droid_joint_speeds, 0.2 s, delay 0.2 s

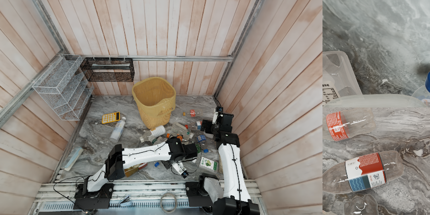R joints -12 56 53 -40 0 0, 291 -366 223, 72 -15 -68, -21 -98 0, 95. L joints -78 131 124 -84 -15 65, 137 -116 116, 25 7 -97, -60 79 -10, 60. Camera -125 -57 882, 64 -2 -77, -2 -100 1

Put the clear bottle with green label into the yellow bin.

[0.00, 0.00, 0.00, 0.00, 0.00, 0.00, 0.00, 0.00, 0.01, 0.00, 0.00, 0.00, -0.01, 0.42]
